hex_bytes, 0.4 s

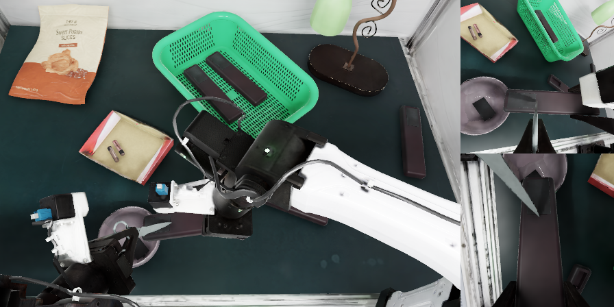R 1 559 176, -28 96 1, 0 -1 100, 46. L -124 520 131, 35 56 75, 83 -55 2, 4. Camera 728, 4 88 47, 100 -5 0

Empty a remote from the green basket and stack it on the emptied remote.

7F8808804800800800FFA80B7FB808800800800FFF
